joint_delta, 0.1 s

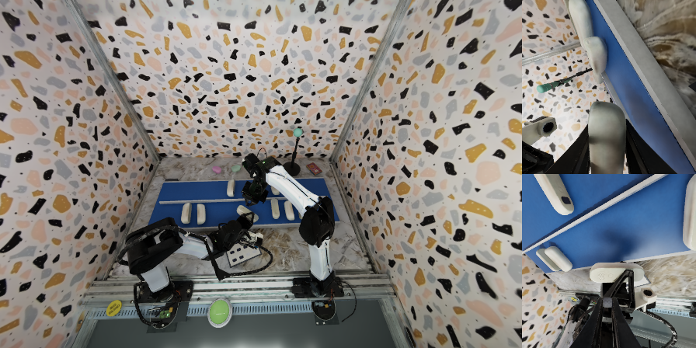R joints 37 115 112 -80 -18 57, 295 -21 182, -6 33 -94, -34 -89 -29, 11. L joints -60 100 33 46 -26 98, 277 -25 92, 80 -50 -33, -10 44 -89, 36. Camera -139 -40 873, 66 -4 -75, -3 -100 3

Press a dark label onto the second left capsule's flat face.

R499492517500494505494 L498493510541496504483
